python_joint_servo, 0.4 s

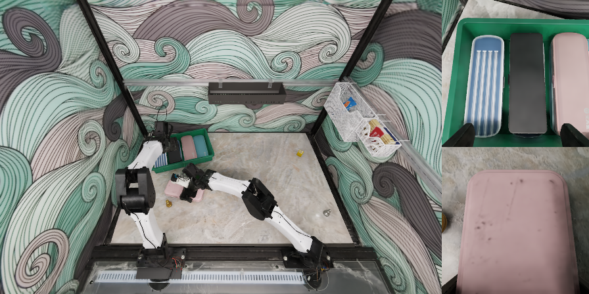R joints 57 150 125 -30 -12 -16, 311 249 17, 12 59 -80, 98 -21 -1, 89. L joints 2 108 88 -33 -10 -13, 495 351 161, 58 19 -79, 31 -95 0, 79. Camera -128 50 895, 65 1 -76, 1 -100 -1
right.servo_j([0.988, 2.618, 2.185, -0.517, -0.214, -0.285])
right.gripper.move(0.089)
left.servo_j([0.034, 1.891, 1.542, -0.584, -0.166, -0.221])
left.gripper.move(0.079)

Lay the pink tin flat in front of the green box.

right.servo_j([0.990, 2.619, 2.184, -0.501, -0.206, -0.279])
right.gripper.move(0.048)
